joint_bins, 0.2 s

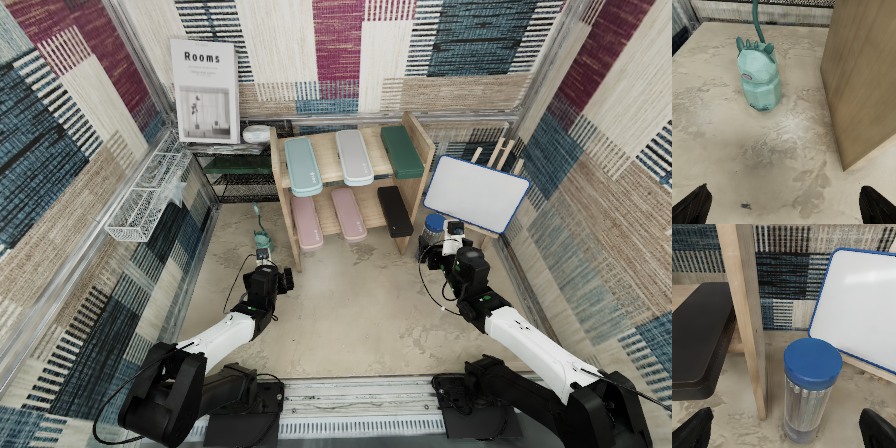R joints 19 55 29 14 15 3, 348 -239 238, 97 5 -22, 5 -100 0, 92. L joints -18 67 21 14 -22 -13, 331 262 113, 85 11 -51, 13 -99 -1, 92. Camera -129 48 897, 64 0 -77, -2 -100 -2

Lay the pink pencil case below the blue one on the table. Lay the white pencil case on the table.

144 131 147 106 142 133 255 117 122 135 109 119 120 255
